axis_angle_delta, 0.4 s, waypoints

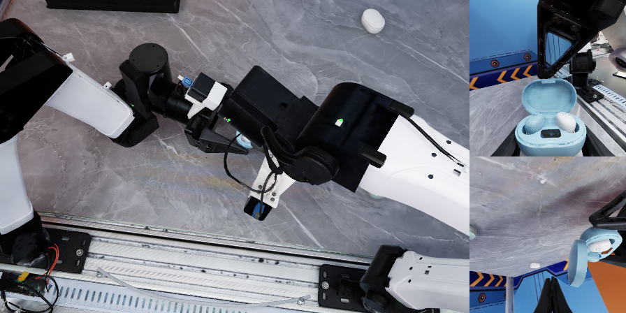R 184 -118 185, 56 2 -83, 30 93 23, 0. L 206 -55 139, -30 -95 -1, -95 30 -12, 58. Camera -99 -70 701, 42 5 -91, 13 -99 0

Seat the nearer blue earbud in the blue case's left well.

right position: 0.2 0.2 -0.6; rotation: -0.25 -0.73 0.64 1.0
left position: 0.0 0.0 0.0; rotation: -0.99 0.06 -0.10 0.3; gripper: 4.6
